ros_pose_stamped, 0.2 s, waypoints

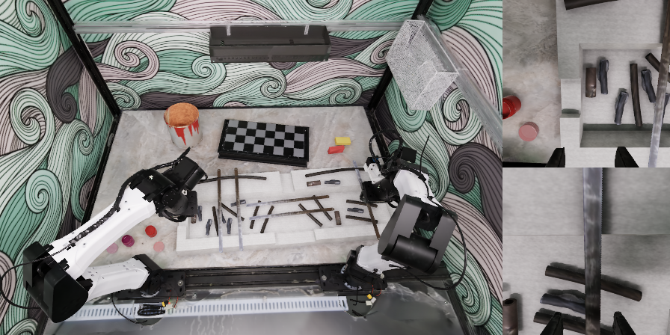R 243 -397 78, 24 6 -97, 5 -100 -5, 36. L 183 198 156, 28 1 -96, 4 -100 0, 36. Camera -180 21 918, 55 -3 -83, -4 -100 1
right_pose: {position: {x: 0.2429, y: -0.3973, z: 0.0783}, orientation: {x: -0.992, y: -0.020, z: -0.123, w: 0.027}}
right_gripper: {position: 0.0355}
left_pose: {position: {x: 0.1828, y: 0.1981, z: 0.1562}, orientation: {x: -0.989, y: -0.022, z: -0.143, w: 0.002}}
left_gripper: {position: 0.0356}

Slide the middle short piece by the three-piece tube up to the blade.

right_pose: {position: {x: 0.2506, y: -0.3908, z: 0.1102}, orientation: {x: -0.989, y: -0.073, z: -0.129, w: 0.020}}
right_gripper: {position: 0.0277}
left_pose: {position: {x: 0.1828, y: 0.1981, z: 0.1562}, orientation: {x: -0.990, y: -0.022, z: -0.143, w: 0.002}}
left_gripper: {position: 0.0357}
